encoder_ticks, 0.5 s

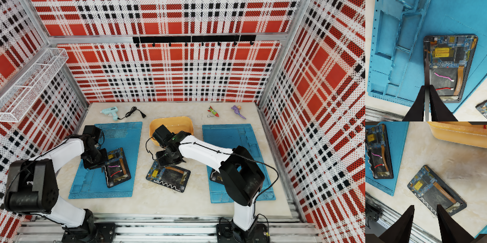R joints 48 104 78 -45 -6 26, 263 11 108, 14 32 -94, 39 -89 -24, 43. L joints 2 89 53 -46 -3 -22, 280 324 60, 12 6 -99, 42 -91 -1, 7. Camera -135 -86 873, 65 2 -76, 1 -100 -2
2589,3226,2933,1535,1976,2342,43,2071,3061,2646,1520,2016,1793,7

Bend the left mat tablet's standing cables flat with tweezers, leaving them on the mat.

2589,3226,2933,1535,1976,2342,44,2054,3054,2624,1536,2011,1766,0
